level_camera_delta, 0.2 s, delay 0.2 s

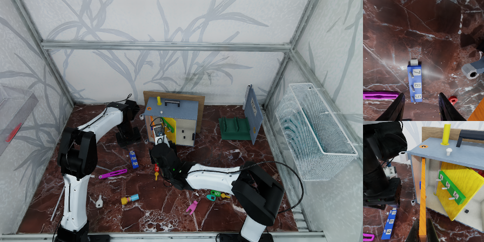R -81 705 493, -30 32 90, 95 -1 32, 6. L -217 830 549, 6 100 -3, 93 -5 37, 46. Camera 902, 1 76 65, 100 -2 0

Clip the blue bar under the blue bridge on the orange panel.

R500500500500500500494 L495508489494500504501
